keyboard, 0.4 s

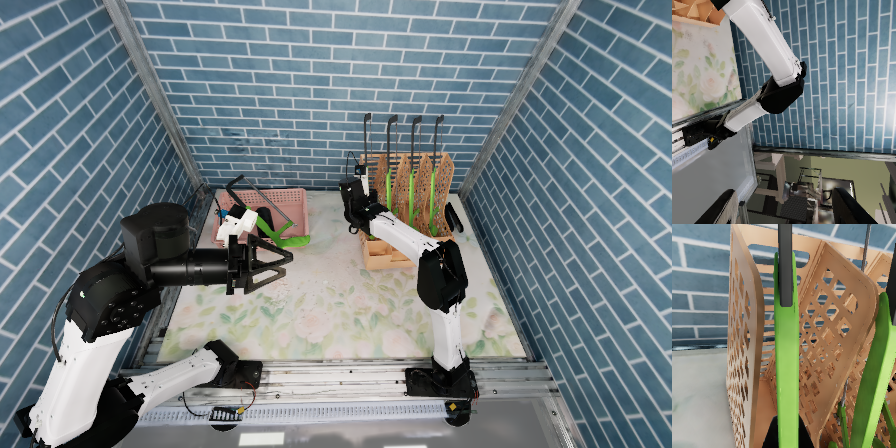R 142 667 678, 33 37 87, 93 -28 -23, 8. L -73 422 244, 94 27 21, 29 -95 -7, 59. Camera 882, 4 78 63, 100 -5 0

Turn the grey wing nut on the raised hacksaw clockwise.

R> a2 f10 w1 e3 l2 x8 L> a1
